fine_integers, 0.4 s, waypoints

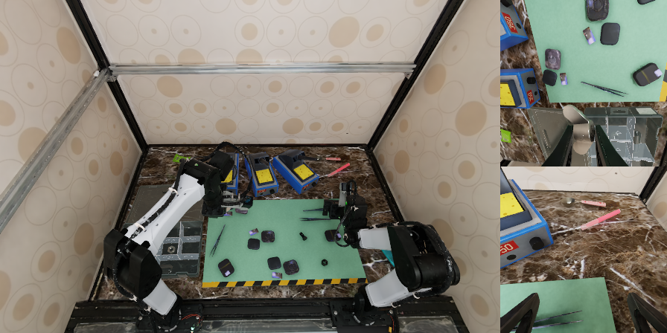R 383 -311 62, 86 -10 -50, -8 -99 6, 91. L 280 147 187, 13 -11 -99, -99 9 -14, 22. Camera -118 64 898, 63 -2 -77, -2 -100 1
38301,-31080,6169,26414,-607,15219,9120,28021,14673,18704,-20803,23032,-2618,2161

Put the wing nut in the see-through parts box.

38308,-31075,6185,26412,-610,15229,9120,24920,26430,19784,-22851,20472,-2108,0
